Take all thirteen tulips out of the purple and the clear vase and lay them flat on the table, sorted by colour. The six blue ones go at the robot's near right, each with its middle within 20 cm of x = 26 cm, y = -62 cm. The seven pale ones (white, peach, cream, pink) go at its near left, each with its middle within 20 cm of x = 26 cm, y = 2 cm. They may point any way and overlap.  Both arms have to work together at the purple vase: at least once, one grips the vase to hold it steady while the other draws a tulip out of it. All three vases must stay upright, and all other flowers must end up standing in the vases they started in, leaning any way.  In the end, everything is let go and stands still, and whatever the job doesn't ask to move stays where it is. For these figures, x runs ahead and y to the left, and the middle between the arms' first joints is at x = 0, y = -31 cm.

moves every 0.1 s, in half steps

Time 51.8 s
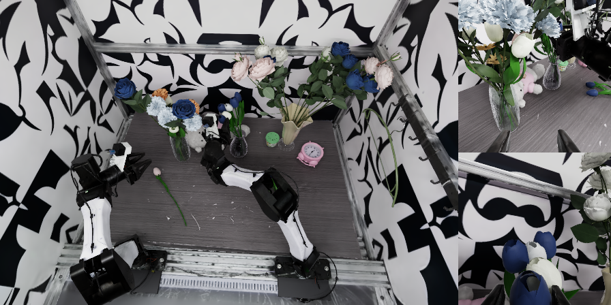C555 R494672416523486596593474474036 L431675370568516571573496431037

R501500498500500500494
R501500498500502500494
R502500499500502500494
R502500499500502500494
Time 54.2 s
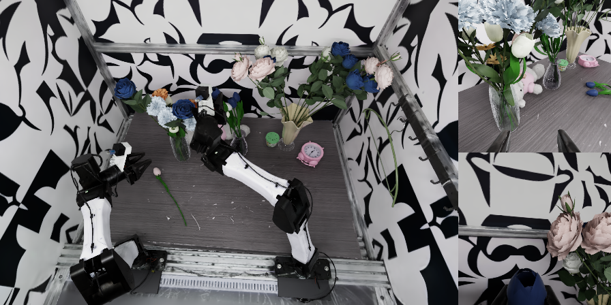C555 R491628404521486597596485477024 L431675370568516571573496431038

R516466486502500507500
R516462486504500509500
R518460486504500509500
R516462486506500510500
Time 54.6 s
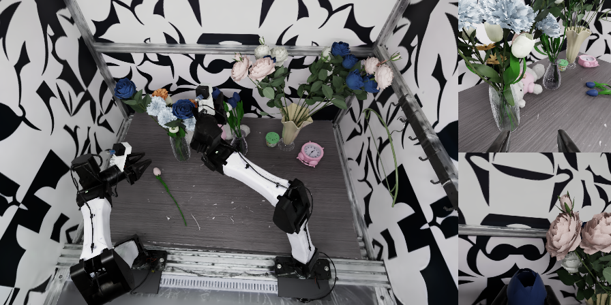C555 R491628404521486597596485477024 L431675370568516571573496431038

R514468487504500507500
R506482491
hold
R493510502
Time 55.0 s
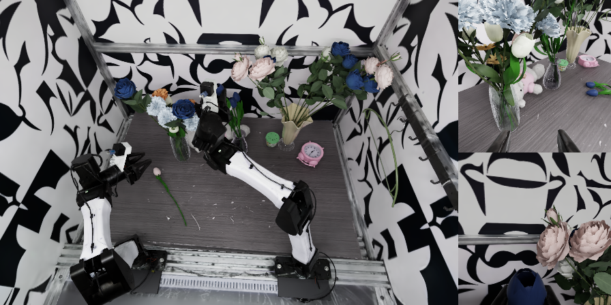C555 R494622402522484596597490476024 L431675370568516571573496431038

R493512504
R493512504
R495512505
R495512505
R495512505
R495512505
R495510505
R495510505
R510520501494496492490
R526530496487494488490
R563558490471490476490
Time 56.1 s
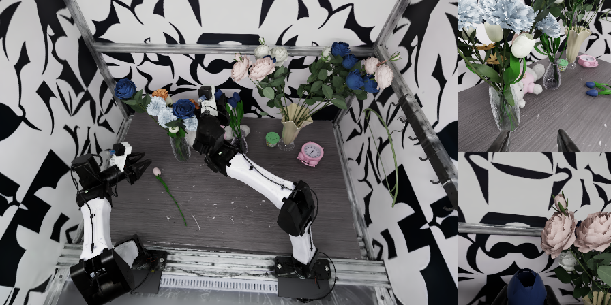C555 R493627402520488597596484478023 L431675370568516571573496431038

R601560479462486471490
R624576477452484469490
R619596480446482471490
R595628486437480473490
